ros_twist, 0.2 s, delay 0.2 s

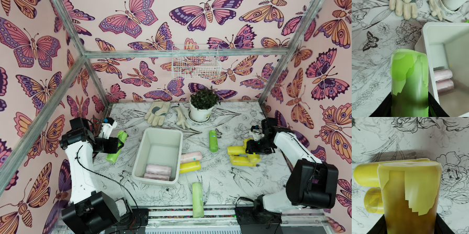R 284 -339 89, 18 8 -98, -1 -100 -8, 48. L 263 341 221, 45 -36 -82, -29 -92 26, 42. Camera -118 72 883, 63 0 -77, -1 -100 -1

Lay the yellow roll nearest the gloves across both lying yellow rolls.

right_twist: {linear: {x: 0.002, y: 0.000, z: 0.002}, angular: {x: 0.00, y: -0.02, z: 0.00}}
right_gripper: {position: 0.020}
left_twist: {linear: {x: 0.000, y: 0.000, z: 0.000}, angular: {x: 0.00, y: 0.00, z: 0.00}}
left_gripper: {position: 0.020}
